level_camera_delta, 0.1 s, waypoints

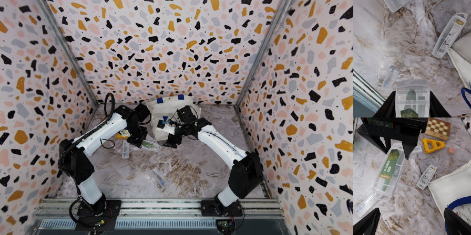R -43 664 437, -70 70 16, 13 -10 99, 88. L -176 707 425, 9 100 3, 33 -6 94, 41. Camera 884, 1 76 65, 100 -2 0

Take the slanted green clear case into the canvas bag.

R470520490499509504500 L492478518497484496493
